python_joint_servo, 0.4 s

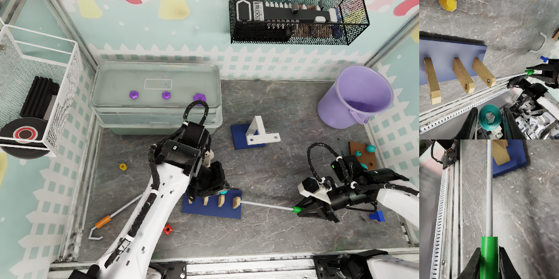R joints 7 86 44 -60 -50 -67, 171 -157 83, -22 74 -64, 87 -15 -47, 19. L joints -22 90 73 -68 38 -31, 233 102 157, -16 -61 -78, 20 -79 57, 25. Camera 127 179 750, 40 -8 -91, -4 -100 7
right.servo_j([0.122, 1.494, 0.771, -1.048, -0.874, -1.175])
right.gripper.move(0.019)
left.servo_j([-0.383, 1.574, 1.277, -1.191, 0.670, -0.547])
left.gripper.move(0.025)

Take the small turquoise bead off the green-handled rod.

right.gripper.move(0.000)
left.servo_j([-0.436, 1.537, 1.237, -1.014, 0.684, -0.254])
left.gripper.move(0.000)
